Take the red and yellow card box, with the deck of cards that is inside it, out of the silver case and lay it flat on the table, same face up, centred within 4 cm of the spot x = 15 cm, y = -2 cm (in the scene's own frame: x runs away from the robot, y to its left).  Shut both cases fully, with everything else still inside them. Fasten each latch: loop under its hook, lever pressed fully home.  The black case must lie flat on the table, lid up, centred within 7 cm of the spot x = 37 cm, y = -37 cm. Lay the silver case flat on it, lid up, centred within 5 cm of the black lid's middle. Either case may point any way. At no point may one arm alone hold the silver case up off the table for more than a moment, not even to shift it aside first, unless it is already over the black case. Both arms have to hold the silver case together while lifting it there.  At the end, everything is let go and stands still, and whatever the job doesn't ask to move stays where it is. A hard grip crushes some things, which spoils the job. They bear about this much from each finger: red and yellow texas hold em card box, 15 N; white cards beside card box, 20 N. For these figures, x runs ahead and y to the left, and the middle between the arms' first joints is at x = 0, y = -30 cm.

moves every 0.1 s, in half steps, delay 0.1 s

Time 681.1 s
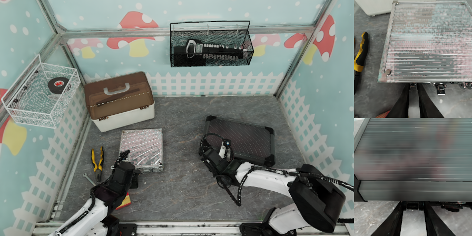C551 R548706356518571568597500474034 L444710343496572569600500506014

R334472487501460536490
R353472489501462536490
R342470486501462536490
R357470489501464536490
R342470486501462536490
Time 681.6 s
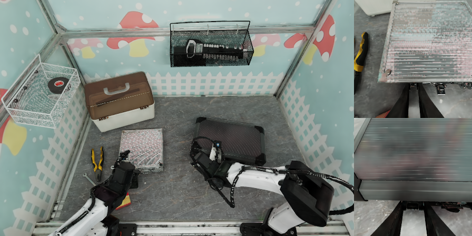C551 R538706355513571569598501481034 L444710343496572569600500505014

R355470487501464536490
R338468482501462536490
R350468483501462536490
R336466479501460536490
R350466481501462536490
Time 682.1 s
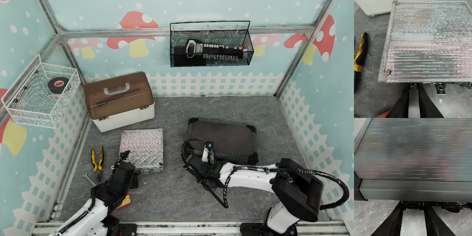C551 R530706354510571570599500485034 L445710343496572569600500505014

R336466479501460538490
R350466479499462536490
R362466481499464536490
R376466481499466536490
R409472487500474528490
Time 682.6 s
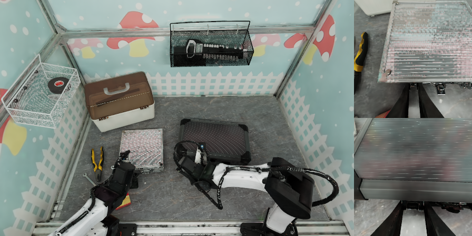C551 R523707353507571570600500490035 L445710343496572569600500505014

R435480491501480518490
R459486493501486508490
R482492495502490498490
R480492496502490500527
R477494494500490500527
R477494494500490500523
R486494495500494500500
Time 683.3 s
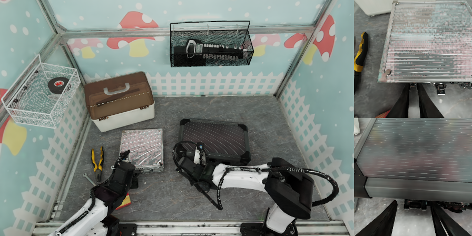C551 R522706352505571570600500492060 L445710343496572569600500505014

R490496495
R492496495
R491492467
R495488438
R501488440
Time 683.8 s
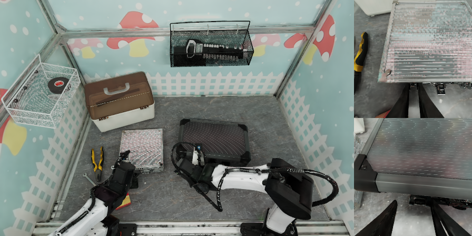C551 R519706350503571570600500496060 L445710343496572569600500505014

R529484454504498504492
R562484475506500502492
R577488484508500499500
R566490495508498499500
R554492504510498499500
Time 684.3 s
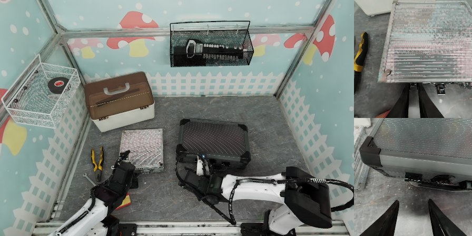C551 R523704340498571570600501502053 L445710343496572569600500505014

R549496508508498497500
R541496507508498497500
R535496507506498498500
R535498505
R534500503504500500500
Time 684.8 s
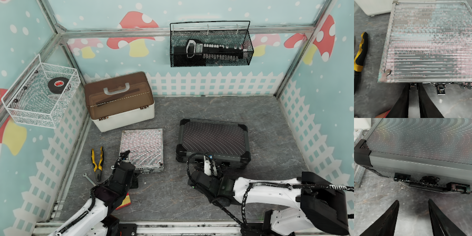C551 R529703341495569573600501505053 L445710343496572569600500505014

R532500502504498500500
R530502502
R522502502
R516504503
R514506501
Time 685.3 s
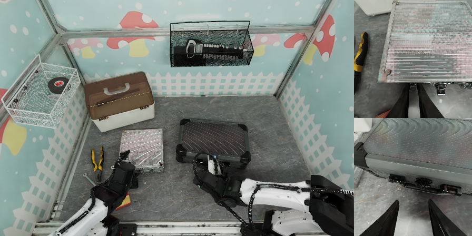C551 R533702341494567574600501507053 L445710343496572569600500505014

R514506499
R516506499
R516506499
R514504501
R508502501
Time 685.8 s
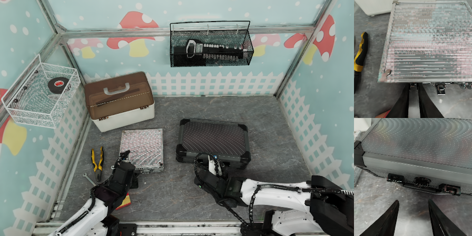C551 R534703341494567574600501507053 L445710343496572569600500505014

hold
hold
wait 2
R505500514500506500500
R510500523500510498500
R510498531500512498500
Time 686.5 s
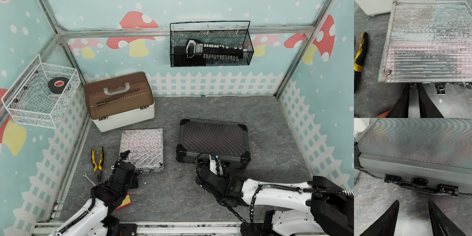C551 R535703342496567574600501505053 L445710343496572569600500505014

R504498530500512498500
R496492528500510500500
R491490519
R491492519
R493496519500506500500
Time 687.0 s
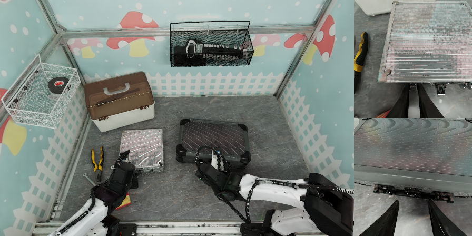C551 R538703346501568574600500498053 L445710343496572569600500505014

R494496523500506500500
R492494525500506500500
R491492519
R489494513
R488494507
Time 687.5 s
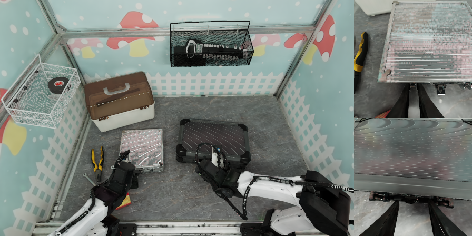C551 R538703349504568573600500495053 L445710343496572569600500505014

R488496507
R488496507
R488496507
R490496505
R494498502
hold
